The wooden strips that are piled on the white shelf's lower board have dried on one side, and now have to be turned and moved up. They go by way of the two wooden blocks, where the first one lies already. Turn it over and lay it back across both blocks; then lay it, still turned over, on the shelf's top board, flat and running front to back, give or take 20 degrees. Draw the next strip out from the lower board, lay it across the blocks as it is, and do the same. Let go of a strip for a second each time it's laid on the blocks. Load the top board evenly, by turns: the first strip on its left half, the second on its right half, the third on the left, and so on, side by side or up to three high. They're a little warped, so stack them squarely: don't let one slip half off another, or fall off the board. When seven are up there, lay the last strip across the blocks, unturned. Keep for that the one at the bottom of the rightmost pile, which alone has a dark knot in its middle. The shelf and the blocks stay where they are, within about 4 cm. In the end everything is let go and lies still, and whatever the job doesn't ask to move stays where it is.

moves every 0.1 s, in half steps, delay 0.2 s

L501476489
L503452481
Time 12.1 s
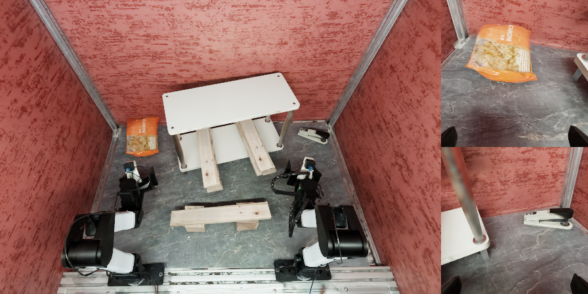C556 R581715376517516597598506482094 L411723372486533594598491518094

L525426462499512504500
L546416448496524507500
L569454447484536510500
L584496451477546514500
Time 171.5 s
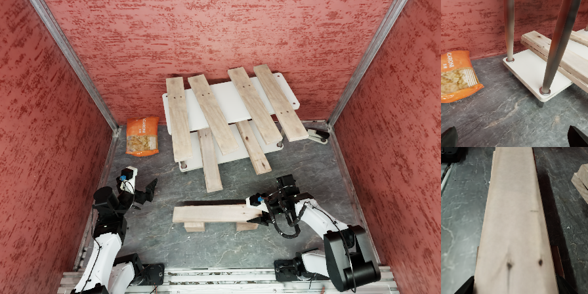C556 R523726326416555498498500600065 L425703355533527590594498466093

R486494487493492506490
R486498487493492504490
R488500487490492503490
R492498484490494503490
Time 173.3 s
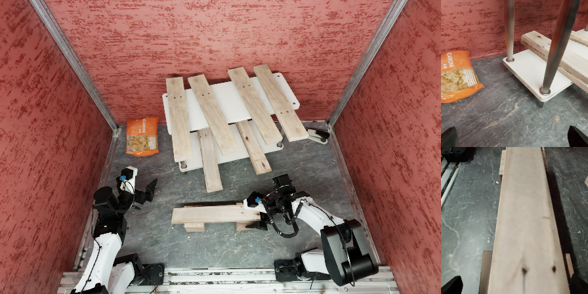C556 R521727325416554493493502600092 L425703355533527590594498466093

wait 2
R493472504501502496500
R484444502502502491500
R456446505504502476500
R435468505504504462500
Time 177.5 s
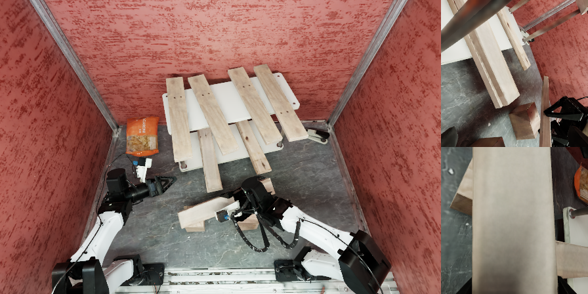C556 R500714333426561528476436573063 L454701349583527549545415471093

R479400524572468547490 L560500468470514465500
R479400522574466547490 L560498468470514465500
R481400522574466547490 L562496467472512464500
R483404521573468543490 L558492468475512467500
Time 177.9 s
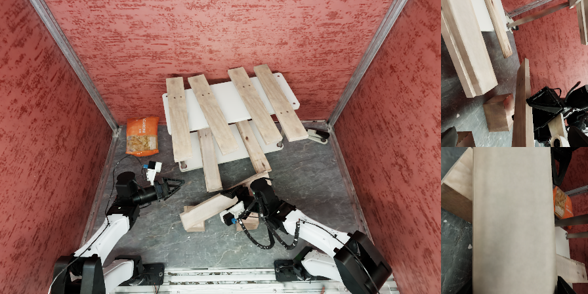C556 R500713336416545531478420555063 L464702344590519539528406482093

R483408515569470542490 L551488474478510471500
R486408510564472539490 L539486482483506475500
R487410507561474536490 L529490486486502479500
R491412504556478533490 L522494488487500483500
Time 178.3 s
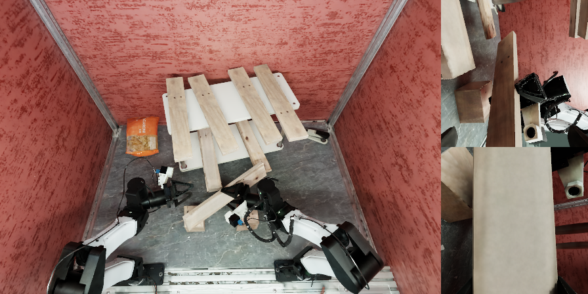C556 R500712339409529529483409537063 L474701339595511530513401493093

R493416504553480529490 L518496491490498486500
R494424502548482527490 L515496494491498488500
R496428501543486524490 L511500495493496489500
R498434501541486522490 L509504496492496492500
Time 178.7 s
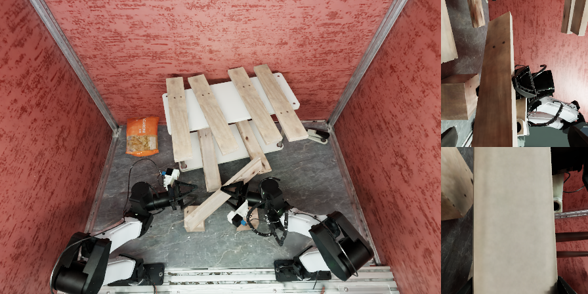C556 R499708340405517526489403524063 L478700337596505527506400498093

R501436502541488520490 L511506493492498492500
R501440502538488519490 L509504496492498494500
R500442500536490517490 L503506497495496495500
R499444498531492515490 L499506498495494497500
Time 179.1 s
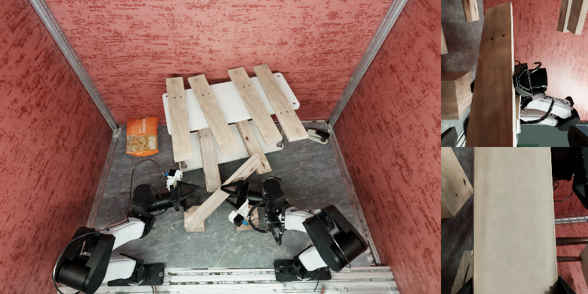C556 R499707340403511523492402516063 L480700336597502525502400501093

R500446500528494513490 L498508501496494499500
R502450499526496512490 L498510501496494499500
R502452501524496512490 L496510501
R502456501521498511490 L496512501
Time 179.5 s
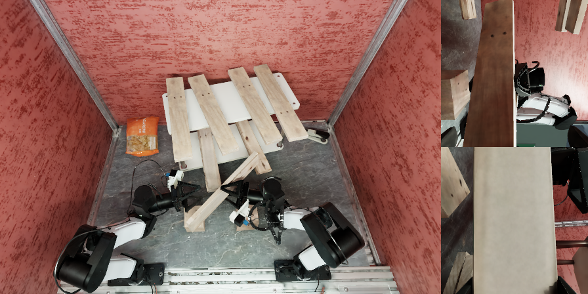C556 R499706340403509521494401512063 L481699336597501525500400501093

R501464502517498508490 L498510501
R498472501512500505490 L498506501
R499478502507500504490
R499482504505500503490
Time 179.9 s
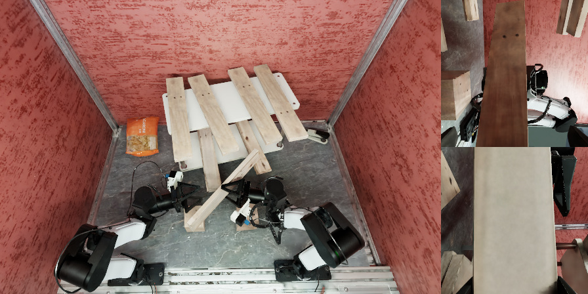C556 R499702340402504520497400505063 L480700336596501527500400503093

R499488504
R499494504
R499496504
hold
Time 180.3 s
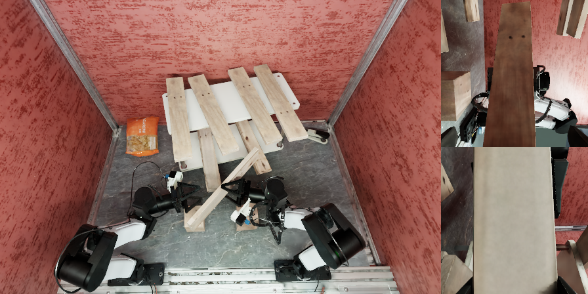C556 R499700340402502520499400502063 L480700336596501528500400503093

hold
hold
R500504500
R500504500
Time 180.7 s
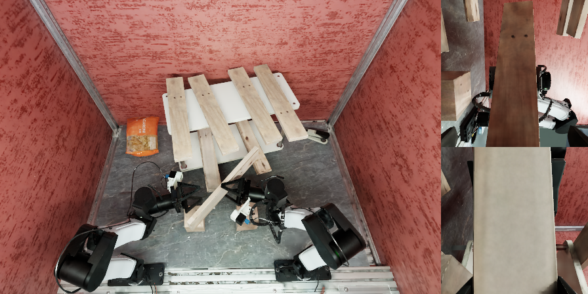C556 R499700340402501520499400502063 L480700336596501528500400503093

R500504500 L516500475504500499500
R500506500 L532502450507498496500
R500506500 L551498443509496496500
R500504500 L556488460509492496500
R500504500 L536480495509488494500
L512482513507486496500
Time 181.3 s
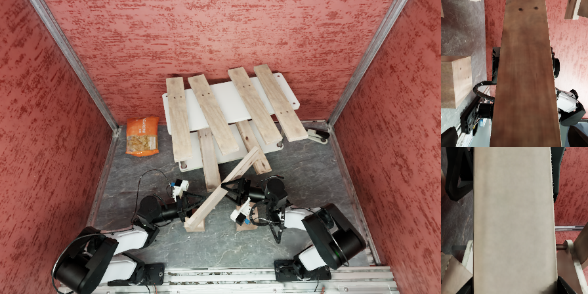C556 R499700340402502520499400502063 L488703325597501523500400503093

L497486519505488497500
L497488513505492497500
L498490509505496497500
L500490506503496497500
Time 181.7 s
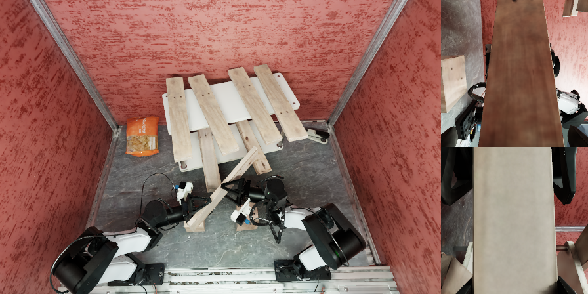C556 R499700340402502519499400502063 L490702325596500527500400501093

L499494504
L501498504
L501498502502500499460
L502498501500500500460
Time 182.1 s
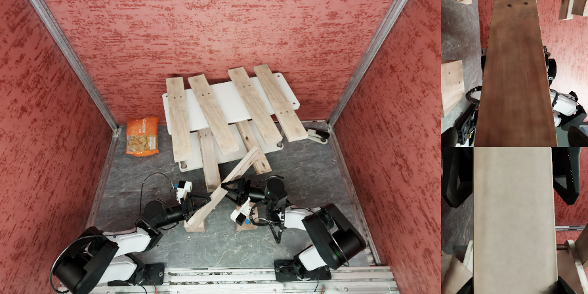C556 R499700340402502520499400503063 L490701326596499529499400500093

L502498499500500500474
L502498499500500500487
L501498502500500500487
L501498502500500500487
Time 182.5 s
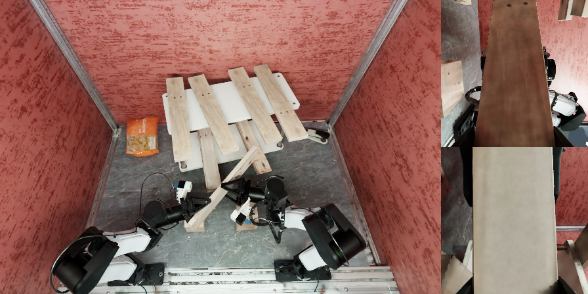C556 R499700340402502520498400502063 L490701326596498529498400500061

R500502500498500501531
R500502500500500500531
R500504500498500501521 L501496502
R500508500 L501486502507500496490
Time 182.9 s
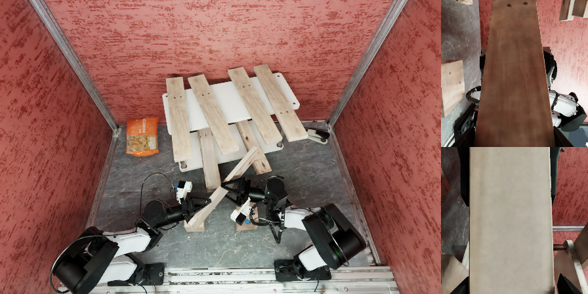C556 R499699340402501520499400501092 L490703326596501529500400503061

R500508500 L500484500509500496490
R500508500 L502484499509502496490
R519508493 L500484500507500496490
R538508488 L500484500507500496490
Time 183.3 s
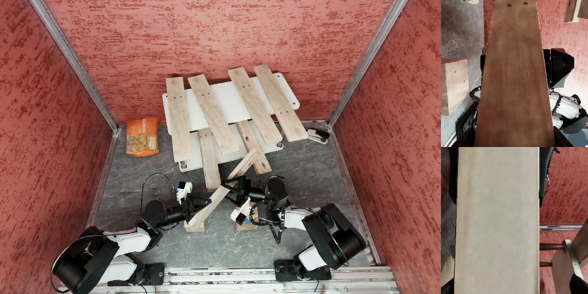C556 R499699340402501520500400501092 L490703326596501529500400503061

R565508479 L501484498508502498490
R580506466496498499500 L500484500508500498490
R569506463495494497500 L500486500508500498490
R553494457481496497500 L498488499515504500490
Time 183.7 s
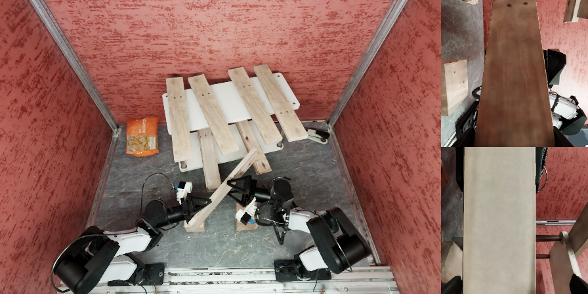C556 R508698341403500525500400500092 L490703326596501529500400503061

R540486456465500495500 L495492497521506503490
R528484457450506492500 L491498496534510510490
R518494466438512492500 L488506495541514514490
R511506479427514488500 L486514493546518519490
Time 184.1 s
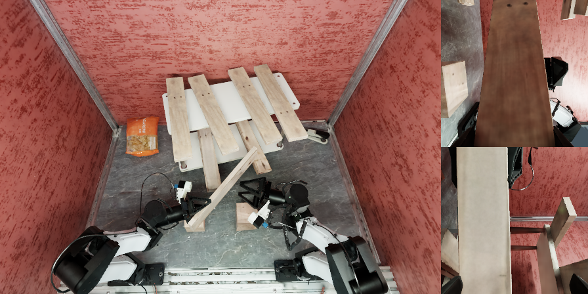C556 R516688334404497526503400499092 L489702326596499528501400495061

R510506489425518489500 L487518491549520520490
R508506490424520487500 L489524489550522524490
R509508487424520487500 L488532487546522527490
R511510487426520486500 L488538485545522528490
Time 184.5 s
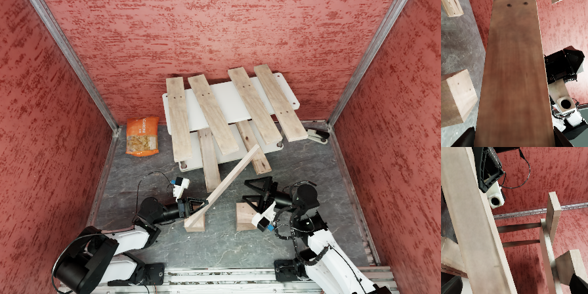C556 R518680331406504533503402521092 L487701327598499522506405468061

R512512484429520488500 L486536485544522526490
R512516482429518488500 L485538483544524526490
R512518482430516487500 L485538483542524526490
R512520482432514487500 L483538482542524526490
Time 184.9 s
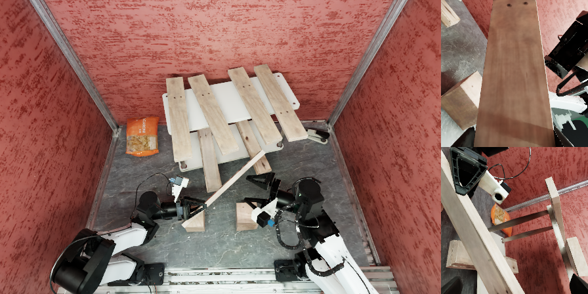C556 R519675329409516539504411546092 L485703327599505515513419443061

R513524480435512488500 L482540478540524527490
R512536482433508489500 L481544476536524528490
R510542483433506489500 L480546472534524528490
R510546485435504488500 L480548470532524527490
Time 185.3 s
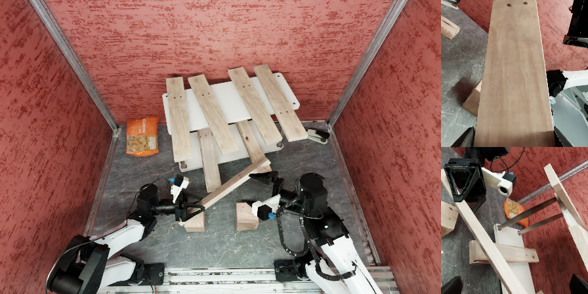C556 R521672328412527540505423563092 L483704327599512511516437424061

R512546482435502490500 L479546466532526527490
R512550482438498492500 L478546462529526525490
R511554479439492496500 L477540461529526525490
R508556475439488497500 L475538461529526523490
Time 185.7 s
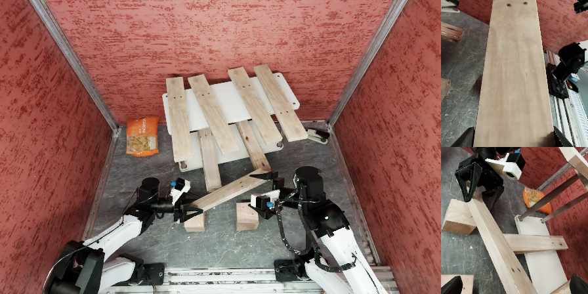C556 R522677329416543534505444583092 L480708328597524508516466407061

R505556474440486499500 L476538463529524523490
R503552470442484501500 L476544463526522526490
R502548468443484503500 L478552462520522528490
R502552468445484504500 L481566466506518531490
